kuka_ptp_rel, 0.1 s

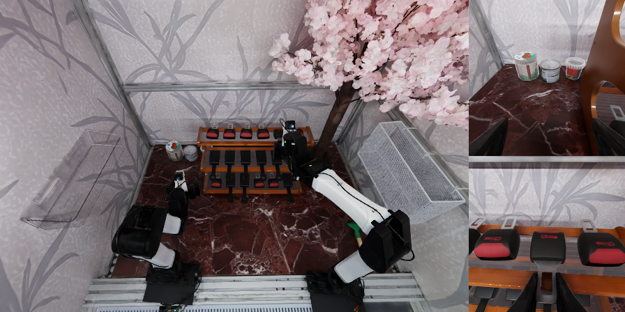R joints 32 92 80 -15 23 11, 448 -103 303, 91 10 -40, 11 -99 -1, 22. L joints -3 88 12 62 -13 -2, 361 321 112, 96 17 -23, 17 -99 -2, 93. Camera -125 51 905, 63 5 -77, 6 -100 -1

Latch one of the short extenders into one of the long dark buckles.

R: PTP_REL {A1 0.10, A2 -0.02, A3 0.59, A4 -1.38, A5 0.57, A6 0.20}
R: GRIP(0.0)
